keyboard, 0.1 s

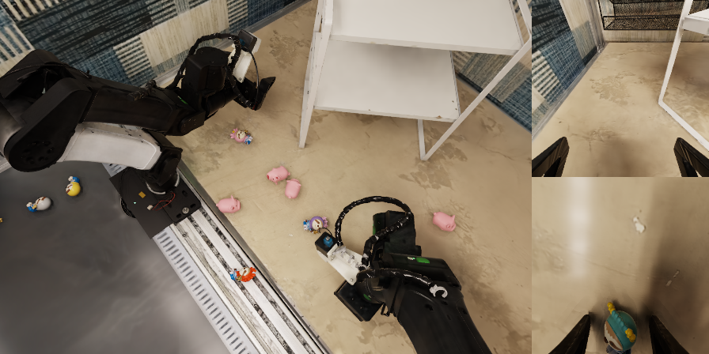R 173 682 85, -8 99 8, 70 0 71, 56. L -25 598 549, 54 34 77, 80 8 -60, 94. Camera 700, 0 91 42, 100 0 0

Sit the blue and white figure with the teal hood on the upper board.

R> x5
